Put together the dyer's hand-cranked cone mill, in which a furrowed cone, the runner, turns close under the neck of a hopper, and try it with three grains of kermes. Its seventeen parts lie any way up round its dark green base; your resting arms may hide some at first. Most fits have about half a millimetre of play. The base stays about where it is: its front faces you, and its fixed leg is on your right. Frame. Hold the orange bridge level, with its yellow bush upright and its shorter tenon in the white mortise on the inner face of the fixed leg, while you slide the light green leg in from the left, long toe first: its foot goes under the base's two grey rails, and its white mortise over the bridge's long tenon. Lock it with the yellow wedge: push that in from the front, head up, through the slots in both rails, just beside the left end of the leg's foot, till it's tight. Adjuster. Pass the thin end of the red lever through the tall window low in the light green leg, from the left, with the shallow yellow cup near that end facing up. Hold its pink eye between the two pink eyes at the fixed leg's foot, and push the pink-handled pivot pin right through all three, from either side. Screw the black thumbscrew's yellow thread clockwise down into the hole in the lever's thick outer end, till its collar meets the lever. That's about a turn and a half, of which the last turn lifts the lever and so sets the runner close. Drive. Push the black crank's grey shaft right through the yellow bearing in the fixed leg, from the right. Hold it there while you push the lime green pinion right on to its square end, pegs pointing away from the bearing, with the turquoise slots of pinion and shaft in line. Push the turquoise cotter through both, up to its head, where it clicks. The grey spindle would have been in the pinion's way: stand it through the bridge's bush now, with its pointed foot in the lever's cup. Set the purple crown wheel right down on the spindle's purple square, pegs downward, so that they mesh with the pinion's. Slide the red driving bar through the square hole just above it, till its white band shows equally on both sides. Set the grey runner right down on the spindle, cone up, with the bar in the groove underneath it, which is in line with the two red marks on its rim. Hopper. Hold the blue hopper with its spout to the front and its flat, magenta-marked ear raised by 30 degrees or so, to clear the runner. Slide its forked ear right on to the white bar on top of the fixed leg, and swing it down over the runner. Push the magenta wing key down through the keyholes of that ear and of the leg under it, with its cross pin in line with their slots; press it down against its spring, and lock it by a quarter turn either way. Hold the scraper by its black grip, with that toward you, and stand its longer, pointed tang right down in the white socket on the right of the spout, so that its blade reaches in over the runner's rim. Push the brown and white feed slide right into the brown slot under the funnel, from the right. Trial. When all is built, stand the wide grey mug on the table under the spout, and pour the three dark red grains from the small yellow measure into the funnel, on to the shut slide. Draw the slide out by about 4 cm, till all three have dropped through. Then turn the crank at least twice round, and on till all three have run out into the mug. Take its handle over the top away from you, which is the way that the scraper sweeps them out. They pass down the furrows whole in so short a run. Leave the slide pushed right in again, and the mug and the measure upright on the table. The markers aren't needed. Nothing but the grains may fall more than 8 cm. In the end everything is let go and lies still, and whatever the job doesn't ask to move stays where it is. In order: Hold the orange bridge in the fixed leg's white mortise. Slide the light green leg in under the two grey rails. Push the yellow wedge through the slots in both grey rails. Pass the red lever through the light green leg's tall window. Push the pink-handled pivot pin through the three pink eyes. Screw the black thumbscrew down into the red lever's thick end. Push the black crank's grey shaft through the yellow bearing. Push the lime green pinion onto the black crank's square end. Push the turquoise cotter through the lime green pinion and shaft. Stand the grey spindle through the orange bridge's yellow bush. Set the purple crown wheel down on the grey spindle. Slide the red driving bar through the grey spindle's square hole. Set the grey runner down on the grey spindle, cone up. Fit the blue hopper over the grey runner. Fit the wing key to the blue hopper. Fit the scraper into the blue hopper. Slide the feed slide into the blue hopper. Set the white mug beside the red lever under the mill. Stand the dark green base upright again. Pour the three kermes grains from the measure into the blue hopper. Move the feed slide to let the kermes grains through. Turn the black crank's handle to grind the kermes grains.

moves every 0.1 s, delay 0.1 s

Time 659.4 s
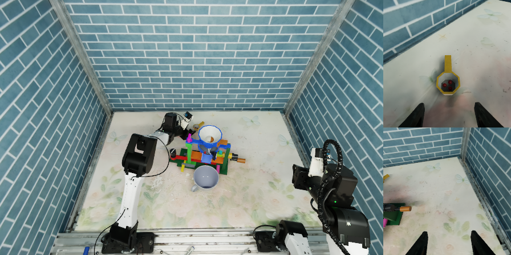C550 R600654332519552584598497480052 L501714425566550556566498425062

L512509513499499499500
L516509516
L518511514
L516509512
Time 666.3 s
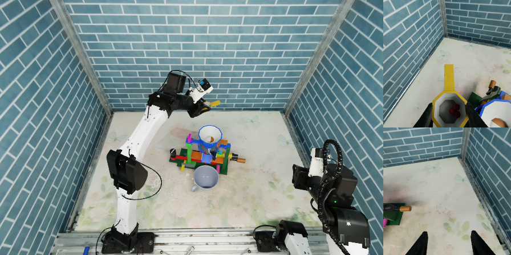C550 R600654332519552584598497480052 L517641396578551537540506408039

L490504461510491525490
L486507471512493526490
L483511477512494528490
L481512482512496526490
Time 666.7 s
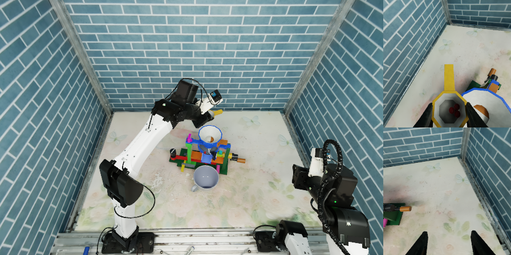C550 R600654332519552584598497480052 L519642383562563547543524413039

L481512484511497525490
L482508486508498520490
L484502489507498515490
L486498491505499510490
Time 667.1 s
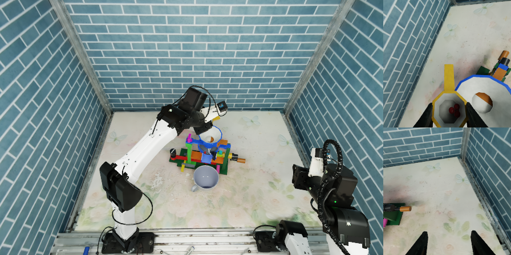C550 R600654332519552584598497480052 L517647380547569555538540417039

L487497491503500507490
L489495491502500505490
L491495490501501504490
L491495489501501503490
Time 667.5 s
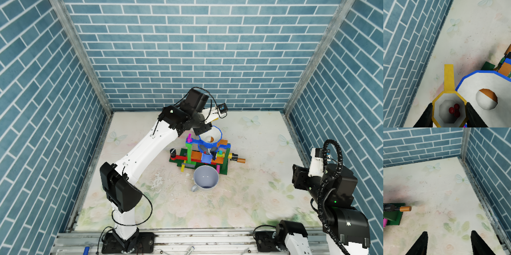C550 R600654332519552584598497480052 L516647380543570557537544418039

L492495489501501503490
L494495490
L497497494
L499502498
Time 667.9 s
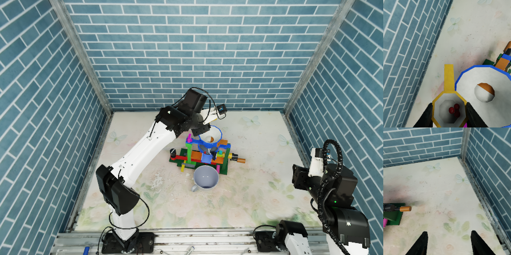C550 R600654332519552584598497480052 L514645378542570558536546419039

L499504500
L500504501
L500503501
L501502501
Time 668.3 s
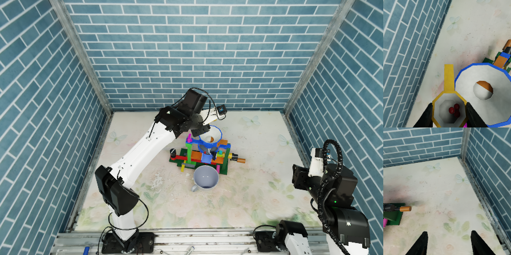C550 R600654332519552584598497480052 L514645377542570558535546419039

L501502501
L501501501
L501501501
L501501501
L501502501
L501501501
L501501501
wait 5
L501501501500500501490
L501501501501500503490
L501501501503500507490
L501500500504499511490
L500497499507499515490
L498495499509499518490
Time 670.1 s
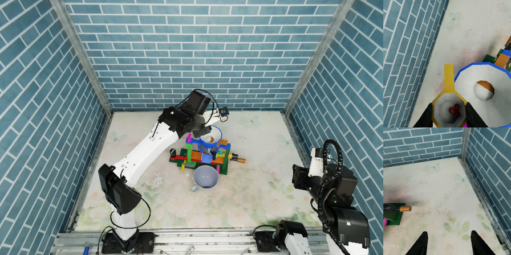C550 R600654332519552584598497480052 L515647377537572559532550419039

L495497499509499521490
L494498501510498522490
L493499502510498523490
L491500501511497524490
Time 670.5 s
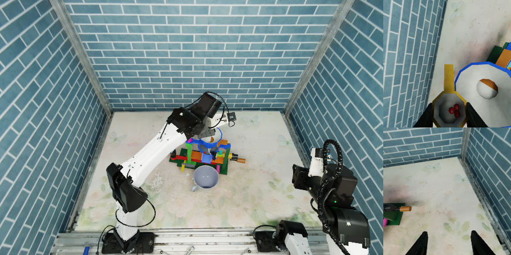C550 R600654332519552584598497480052 L517646377525571565522562424039

L491499501511497523490
L491498501511497523490
L492496502511498522490
L492496502511498521490
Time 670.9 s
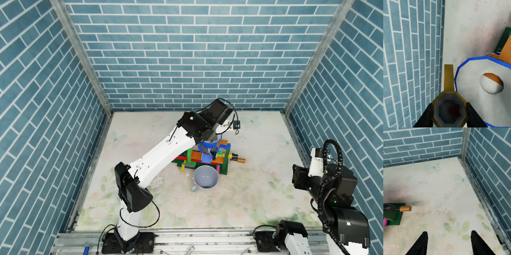C550 R600654332519552584598497480052 L517647376512569571509571430039

L492496502510497520490
L492496502509497518490
L493498502508497517490
L492497502508497517490
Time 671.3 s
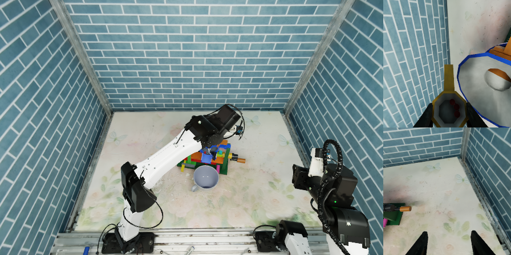C550 R600654332519552584598497480052 L517648376499563578494578437039

L493496501508498516490
L494497501508498517490
L495499500508498517490
L496501501508497517490
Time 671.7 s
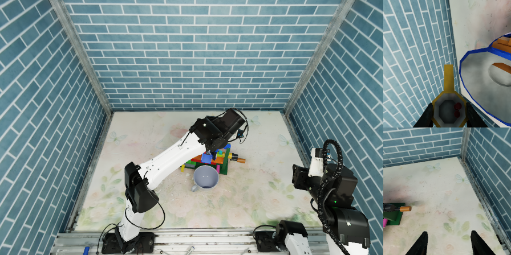C550 R600654332519552584598497480052 L517647376492557582484581443039

L497502501508497517490
L497502501509497516490
L497501501509497516490
L497500501509498516490
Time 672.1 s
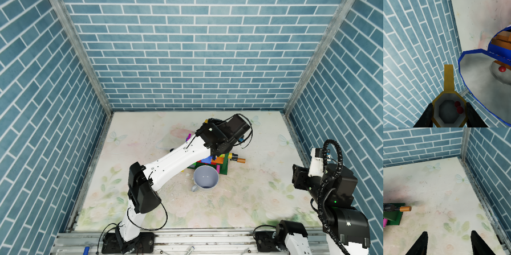C550 R600654332519552584598497480052 L517648376484549585473581448039

L497496501509498516490
L497497501509497516490
L498495500508497515490
L498497500508497514490
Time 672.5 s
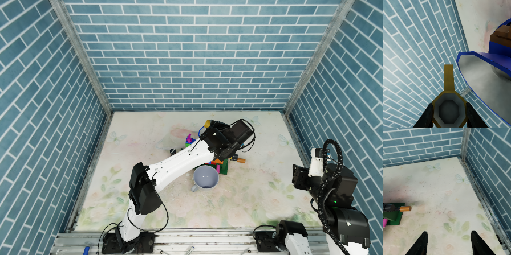C550 R600654332519552584598497480052 L518648376480542588463580453039

L497499500506497512490
L496499500505497510490
L495498500504497507490
L496499500503497506490
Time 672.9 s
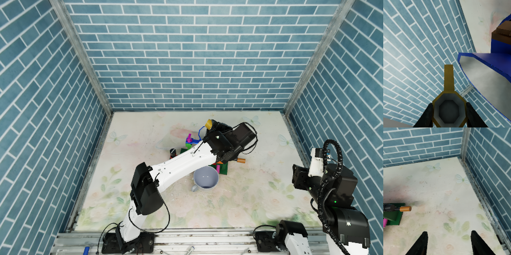C550 R600654332519552584598497480052 L519647375476535590456579457039

L496501500502498505490
L496501500502498504490
L497501499501498503490
L498500499
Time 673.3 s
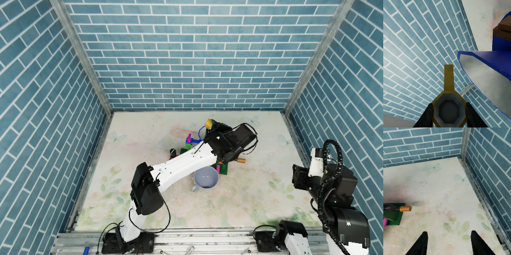C550 R600654332519552584598497480052 L518647376474533591454578458039

hold
L498499500
L498497500
L499497500
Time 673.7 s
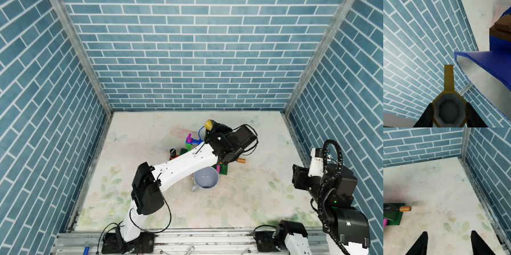C550 R600654332519552584598497480052 L518647375472532591452577458039

L499497500
L499497500
hold
hold
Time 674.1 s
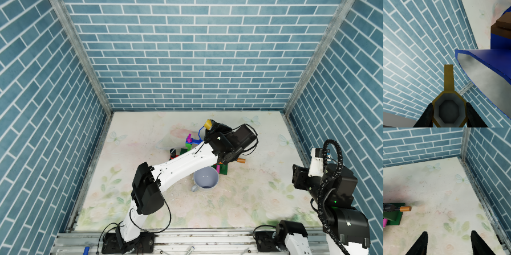C550 R600654332519552584598497480052 L518647375472532591453578458039

hold
L498498502499500498490
L497497503498500496490
L496495504495500489490
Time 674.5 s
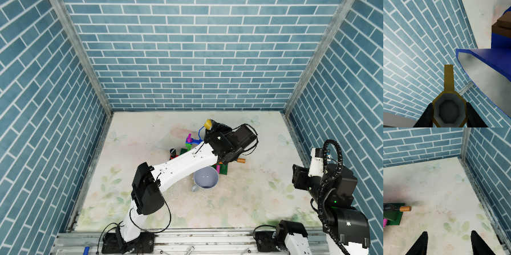C550 R600654332519552584598497480052 L518646375472532591454578458039

L496494504492501484490
L495494505488502477490
L494496504485502474490
L497498502483503472490
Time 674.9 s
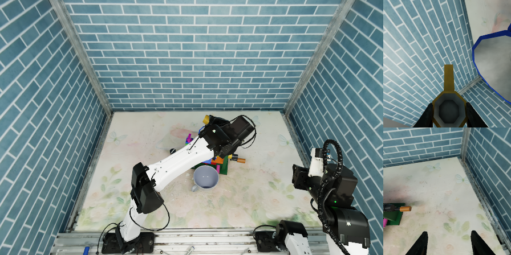C550 R600654332519552584598497480052 L516641377478540589468583455039

L499498499481503470490
L502504498480504470490
L504509497479504470490
L505513496479505471490
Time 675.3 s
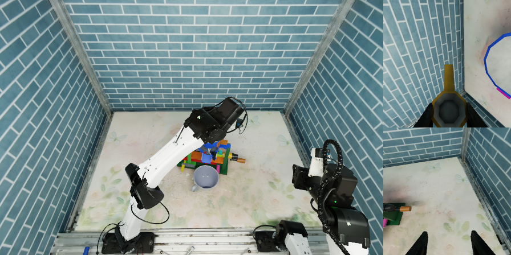C550 R600654332519552584598497480052 L513635378491553584491584446039

L507512496480505469490
L509510496481505468490
L509504494482505466490
L509495493484505463490
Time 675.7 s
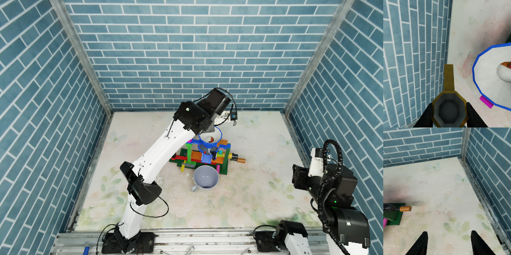C550 R600654332519552584598497480052 L512639379506568573511572431039

L511488492486505461490
L514485496487506460490
L518485499488506459490
L521486508488507459490
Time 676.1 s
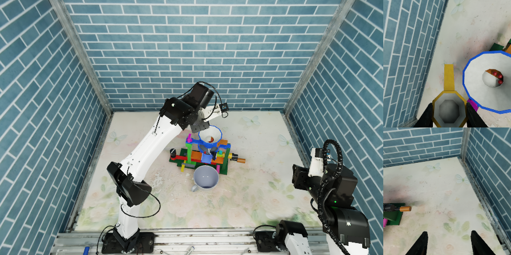C550 R600654332519552584598497480052 L510642379529576559534549420039

L522486513489507460490
L521483524490509460490
L520485531490511461490
L518493539490514465490
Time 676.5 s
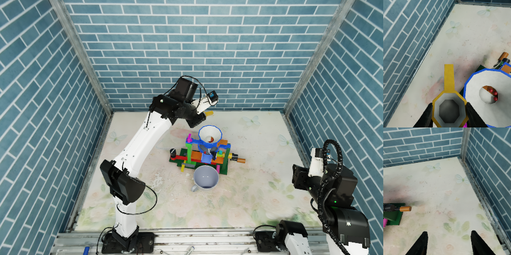C550 R600654332519552584598497480052 L511643384549571550546527416039

L517503544491516469490
L518513542494517475490
L517519537498517480490
L518523533502517485490
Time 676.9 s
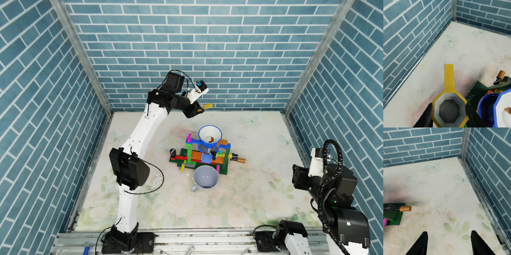C550 R600654332519552584598497480052 L511650402569562538547501412039

L517526533504516488490
L513527532506513491490
L510528530507511493490
L505530526507505494490
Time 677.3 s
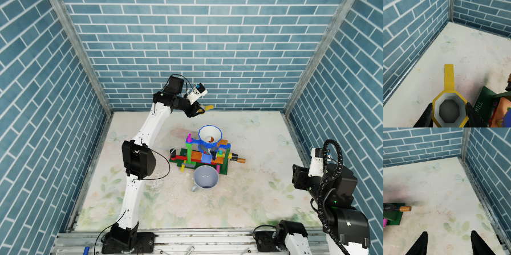C550 R600654332519552584598497480052 L513664413575559531542494409039

L503530525508501494490
L500536525509495494490
L496534528510490494490
L494526532513487494490
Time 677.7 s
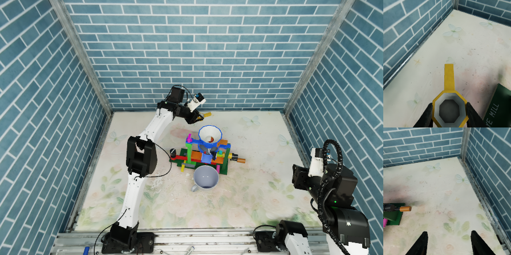C550 R600654332519552584598497480052 L513686419573561531545491411039

L493513537516485493490
L495510537517485493490
L496518534514486494490
L498525526511490494490
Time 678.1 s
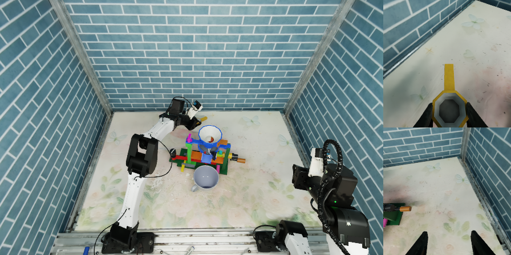C550 R600654332519552584598497480052 L511699425568560543558494419039

L500532520509494495490
L501533511506498496490
L503528507506500497490
L504515505507502497490
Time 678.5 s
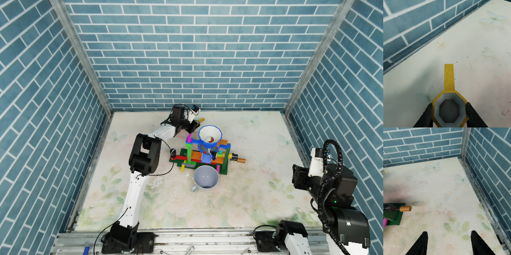C550 R600654332519552584598497480052 L509711431563557553567496426039

L505507503507503497490
L505501502506503497490
L504500501505504497490
L504501500504504498490
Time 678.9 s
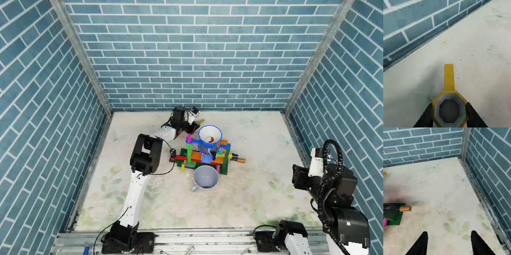C550 R600654332519552584598497480052 L509714432562555556568497427039

L504502499504504498490
L505502498504504498490
L504501498504504498490
L504502498503504498490
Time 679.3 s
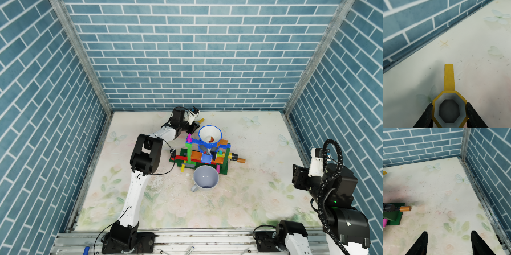C550 R600654332519552584598497480052 L509714433562554556568498427039

L504500498502504498490
L504499498502503499490
L502499499
hold
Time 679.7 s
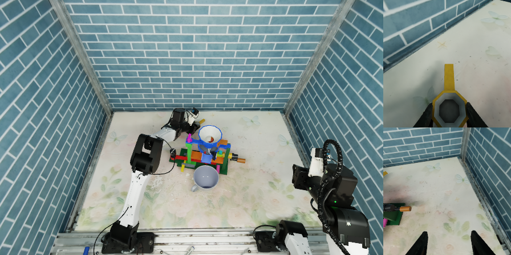C550 R600654332519552584598497480052 L510715432565552556566498425039

hold
hold
hold
L499503500
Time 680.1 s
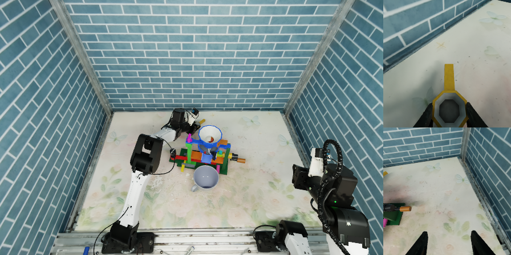C550 R600654332519552584598497480052 L510714432565552556566499425039

L500505500
L500508500
L499511500
L499514500
L499511500
L499510500
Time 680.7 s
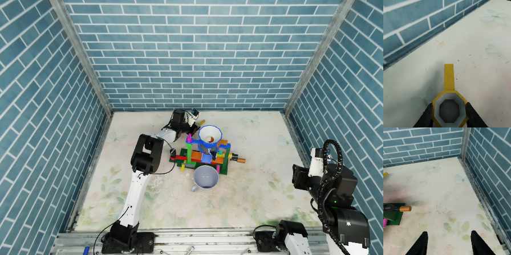C550 R600654332519552584598497480052 L510717432565552556566499424039

L499509500
L499509500
L499511500
L499512500
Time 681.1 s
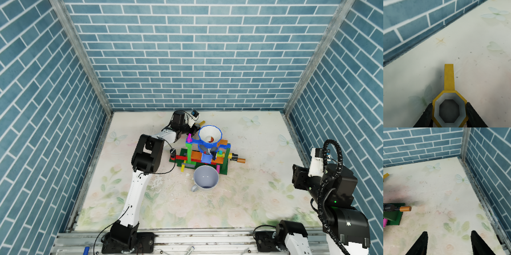C550 R600654332519552584598497480052 L510719432565551556566499424039

L499509500
L499506499
L499503500
L499503500
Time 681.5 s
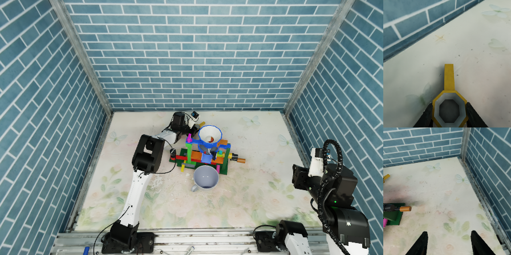C550 R600654332519552584598497480052 L510721432565551556565499424039

L499503500
L499503500
L499503500
L499503499
L499503500
L499503499
L499503499
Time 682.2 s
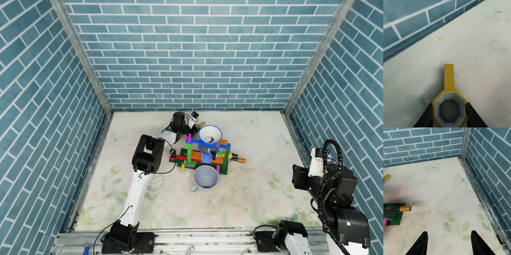C550 R600654332519552584598497480052 L510721432565551556565499424039

L499503499
L499503499
L499503499
L499503499
L499503499
L499502499
L499502499
L499503499
L499503499
L499502499
L499502499
L499503499
L499502499
L500500500500500500490
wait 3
L500500500500500500521
L500500500500500500521
